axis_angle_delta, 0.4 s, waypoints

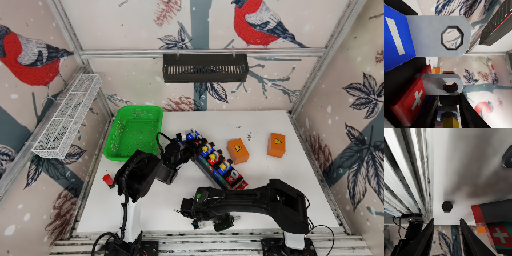R 105 -69 58, 10 -45 -89, 98 22 0, 42. L 421 9 137, 61 -80 -2, 1 -1 100, 32. Camera -111 72 887, 64 -1 -77, -2 -100 0

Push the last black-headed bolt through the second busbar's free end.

right position: 0.4 -2.0 -2.4; rotation: 0.97 0.22 -0.14 11.6; gripper: 4.2
left gripper: 2.2
